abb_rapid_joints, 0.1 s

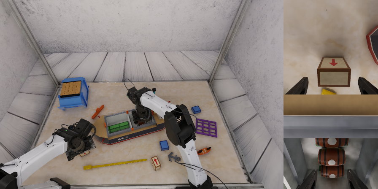R joints 35 129 110 -71 0 19, 361 -56 57, 0 0 -100, 27 -96 0, 53. L joints -25 69 40 -52 -13 -53, 203 254 61, 23 14 -96, 49 -87 -1, 80. Camera -136 -49 865, 66 -1 -75, -2 -100 -1
T_ROB_R: MoveAbsJ [35.2,129.1,110.0,-71.0,0.2,18.9], vmax, fine, tool0;
T_ROB_R: g_MoveTo 52.7;
T_ROB_L: MoveAbsJ [-25.1,69.3,39.8,-51.9,-13.0,-53.5], vmax, fine, tool0;
T_ROB_L: g_MoveTo 79.8;

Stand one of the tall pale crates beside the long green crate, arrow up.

T_ROB_R: MoveAbsJ [35.3,126.9,112.1,-73.7,0.8,19.3], vmax, fine, tool0;
T_ROB_R: g_MoveTo 53.8;
T_ROB_L: MoveAbsJ [-24.2,70.4,37.1,-46.6,-12.3,-52.0], vmax, fine, tool0;
T_ROB_L: g_MoveTo 80.2;
